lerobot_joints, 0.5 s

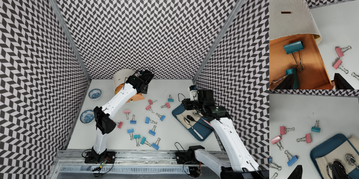R joints 5 59 64 -49 0 0, 297 -278 253, 70 7 -72, 10 -100 0, 46. L joints -42 116 129 -73 -25 -27, 402 41 265, 60 2 -80, -12 -99 -11, 60. Camera -103 64 880, 63 1 -78, 1 -100 -1
{"right_j1.pos": 5.2, "right_j2.pos": 58.6, "right_j3.pos": 63.6, "right_j4.pos": -49.5, "right_j5.pos": -0.4, "right_j6.pos": -0.2, "right_grip.pos": 49, "left_j1.pos": -42.4, "left_j2.pos": 116.2, "left_j3.pos": 128.8, "left_j4.pos": -73.5, "left_j5.pos": -25.5, "left_j6.pos": -26.6, "left_grip.pos": 64}

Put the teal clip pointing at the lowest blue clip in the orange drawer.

{"right_j1.pos": 5.2, "right_j2.pos": 58.6, "right_j3.pos": 63.6, "right_j4.pos": -49.5, "right_j5.pos": -0.4, "right_j6.pos": -0.2, "right_grip.pos": 49, "left_j1.pos": -51.9, "left_j2.pos": 115.8, "left_j3.pos": 131.4, "left_j4.pos": -82.0, "left_j5.pos": -25.3, "left_j6.pos": -13.7, "left_grip.pos": 66}
